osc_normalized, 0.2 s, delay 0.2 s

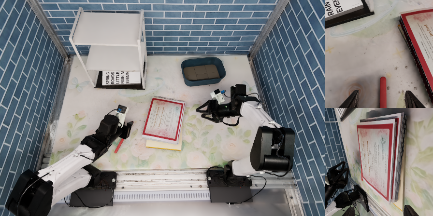R 280 -191 134, 18 80 -57, -13 -56 -82, 56. L 258 168 94, 71 -32 -62, -41 -91 0, 56. Camera -123 17 963, 46 -3 -89, -2 -100 2

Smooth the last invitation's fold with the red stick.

[0.000, 0.000, 0.000, 0.000, 0.000, 0.000, -0.20, 0.004, 0.001, 0.032, 0.000, 0.000, 0.000, -0.21]
